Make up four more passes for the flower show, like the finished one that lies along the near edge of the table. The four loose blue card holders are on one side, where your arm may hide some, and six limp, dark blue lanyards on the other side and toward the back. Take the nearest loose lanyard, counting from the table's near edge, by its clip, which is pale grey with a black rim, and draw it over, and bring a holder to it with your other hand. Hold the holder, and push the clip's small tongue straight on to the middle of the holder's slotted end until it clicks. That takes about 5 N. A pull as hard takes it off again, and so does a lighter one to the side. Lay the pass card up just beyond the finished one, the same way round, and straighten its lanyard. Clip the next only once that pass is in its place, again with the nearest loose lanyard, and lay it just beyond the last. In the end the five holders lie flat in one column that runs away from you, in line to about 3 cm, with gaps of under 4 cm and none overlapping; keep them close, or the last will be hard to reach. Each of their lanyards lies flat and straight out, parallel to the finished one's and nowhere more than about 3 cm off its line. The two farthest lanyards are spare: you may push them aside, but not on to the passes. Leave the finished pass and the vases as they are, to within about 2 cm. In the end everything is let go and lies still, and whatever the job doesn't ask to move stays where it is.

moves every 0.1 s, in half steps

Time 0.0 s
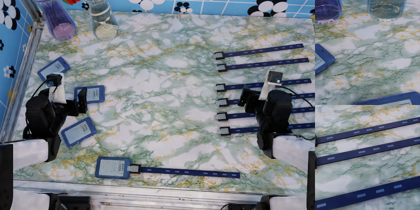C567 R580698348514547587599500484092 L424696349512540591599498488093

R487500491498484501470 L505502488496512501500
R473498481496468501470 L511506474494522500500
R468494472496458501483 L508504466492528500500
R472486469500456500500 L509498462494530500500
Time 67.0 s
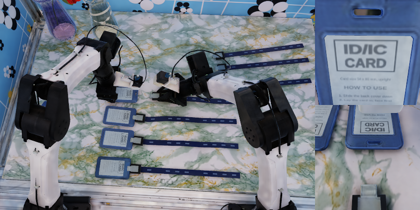C567 R495715350418557502504503600029 L456716353507600495495495400068

R498502513506504500490 L502492506507504502490
R500502508 L504492505509504501490
R504502505 L502492508509504501490
R504500501 L502492506509504501490
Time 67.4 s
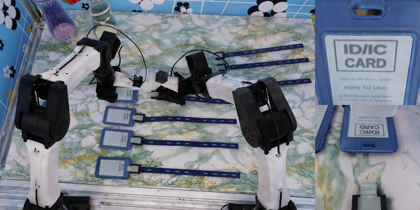C567 R495715351417556504505501600029 L456716353507600495495495400068

R504502499 L502492506507504502490
R506502498 L501492504507504502490
R505502496 L501492504507504502490
R505502496 L502492506507504502490
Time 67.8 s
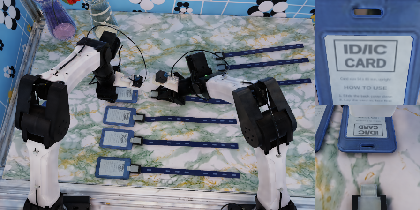C567 R495715351417556504505500600029 L456716353507600495495495400068

R505500496 L502492506507504502490
R503500497 L502492506507504502490
R503500495 L502492508509504501490
R503500495 L502492508509504501490
R503500495 L502492508509504501514
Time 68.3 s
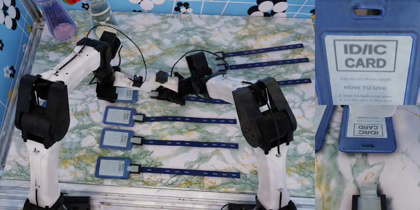C567 R495715351417556504505500600028 L456716353507600495495495400069

R503500495 L502492506507504502512
R503500495 L502492506507504502510
R503500495 L502494514511502501500
R503500495 L502494514511502501500
R501500496 L502494514511502501500
R501498496 L511492515510504486500
R499494496 L518492518512506469500
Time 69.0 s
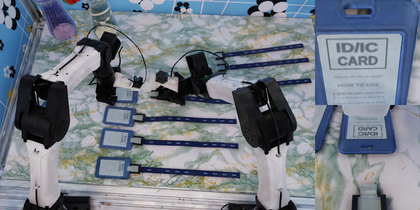C567 R495715351417556505505500600028 L456716352507600494495494400079

R496492499 L519490515511506459500
R492492500 L521490514510506451500
R490492501 L521490514508508452500
R486492502 L521490514510508451500
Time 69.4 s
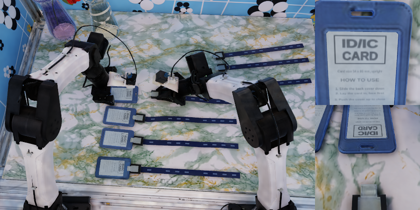C567 R495715351417556505506501600028 L456716352527596493496494400079

R482492503 L521490513511508453500
R478492503 L521492513511508455500
R476492503 L521492513512508457500
R471492502 L517492514512508459500
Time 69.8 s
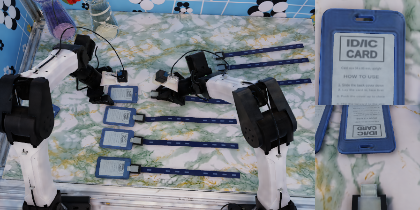C567 R495715351418557504507503600028 L456716352547588493497494400079

R469494501 L514492512511508459500
R465494502 L513492509510506457500
R463494503 L512492505508506458500
R461494503504496501490 L511492503507506460500
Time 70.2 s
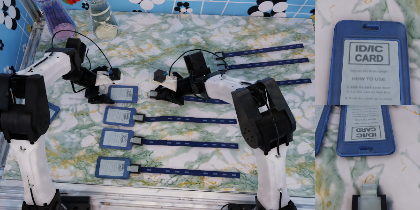C567 R493715351419558505508503600028 L456716353564576495496496400079

R461494501505496503490 L509494503505506463500
R461496503505496503490 L509494501505506463500
R461496503505494503490 L507494502506504465500
R459496502506494505490 L505496503506504465500
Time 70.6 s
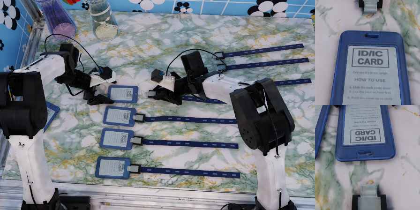C567 R492715351420559506509503600028 L456715353579561495496496400079

R463500503504494505490 L504500501508504477500
R468504504504494507490 L504502501507504489500
R470504505504494507490 L504502501506506500500
R470504505504494507490 L504502501507506504500
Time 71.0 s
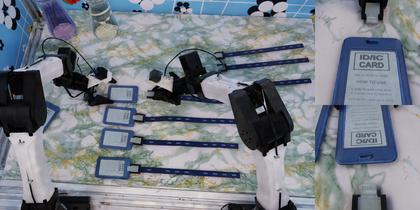C567 R491715351420560506509503600028 L456715354585553496496498400079

R470504505504492507490 L504502501506504506500
R472504504504492507490 L502502499504504507500
R472504504504492507490 L502502499504504507500
R474504504504494507490 L502502499504504507500
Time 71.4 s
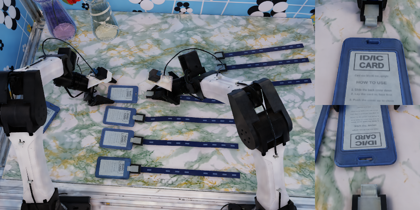C567 R490715352420559505508503600028 L456715354585552496496498400079

R475504501506494506490 L502502499504504507500
R483502499504496505490 L502502499504502507500
R489502499 L502500499502502506500
R495502497
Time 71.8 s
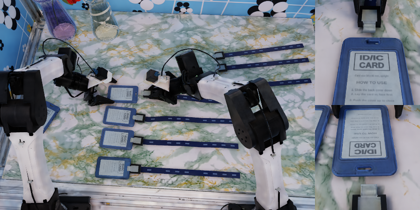C567 R488715352418557505506500600028 L456716354585553496495499400079

hold
hold
hold
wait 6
L502500499502502506474
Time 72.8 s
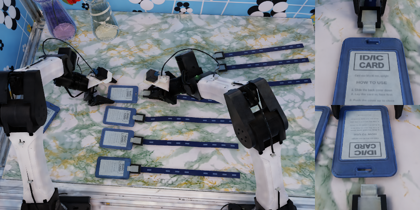C567 R487715352418557505506501600028 L456716354585553496495500400074

L502500499502502506474
L501498496499502504485
L499498496499500504486
L499498496499500504486
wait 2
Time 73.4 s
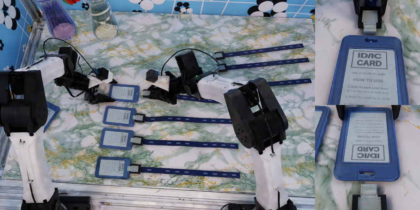C567 R487715352418557505506501600028 L457716354585553496495500400068

hold
hold
L497500497
hold
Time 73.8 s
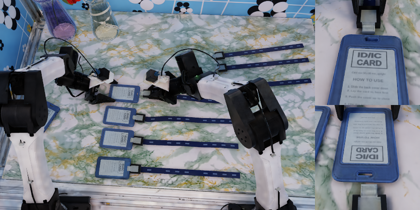C567 R487715352418557505506501600028 L457716354584554495494500400068

hold
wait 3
R496502493 L498498501
R488504489500504500490 L499498502
R484504490
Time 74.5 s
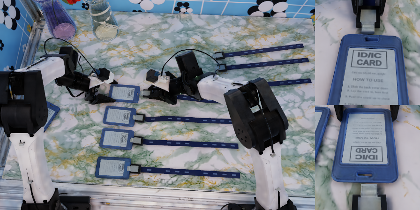C567 R487715352417556506507500600028 L457716354584555495494500400068

R481504491
R476502489499500498490 L502500499
R470504484499496498490 L506502498498502499490
R456502472502490499490 L517510488495504497490
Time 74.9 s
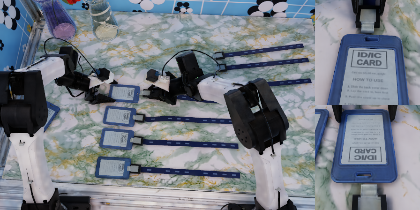C567 R487715352417556506509501600028 L457716354583555495494500400068

R442502461503486503490 L527518479491508499490
R420500445504484505490 L541530464487512498490
R409498436505484509490 L554540452482516497490
R395496421504488513490 L565548440480518498490
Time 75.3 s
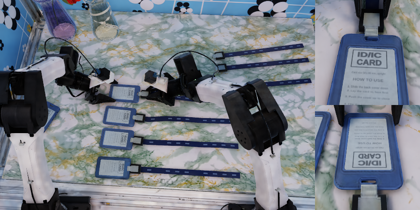C567 R485715351417555508509500600028 L457716354583555495495500400068

R382496408504488513490 L573556430476522497490
R378494401502468514490 L577560424474522497490
R372494397503444516490 L582562419474524497490
R376494396501426516490 L580562419474524497490
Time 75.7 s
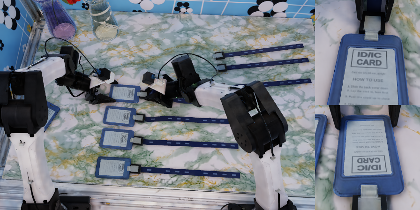C567 R484715351418556512513499599028 L457716354583555495494500400068

R381494396501416518490 L579562422474524496490
R381494396502438520490 L579562424474522496490
R380494394504464522490 L579562422474522496490
R380494394506486521490 L579562422474522496490
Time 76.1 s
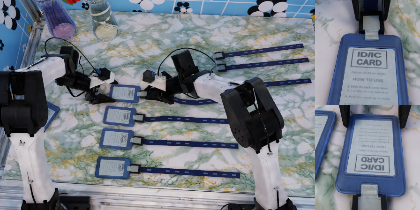C567 R484715352417556503504500600028 L457716354583555495494500400068

R379494397506498519490 L579562422474524496490
R390494406500482515490 L573556430476522497490
R399494416498464513490 L566552434478520496490
R427498439496464507490 L546538453484514496490
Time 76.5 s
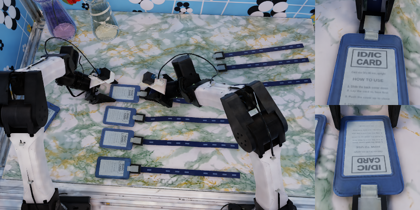C567 R484715351418556511513499599028 L457716354583555495495500400068

R455500461497472503490 L529524470489510497490
R486502481498482501490 L510510486495504497490
R517504501498494499490 L492496502499500498490
R516504497 L494496502
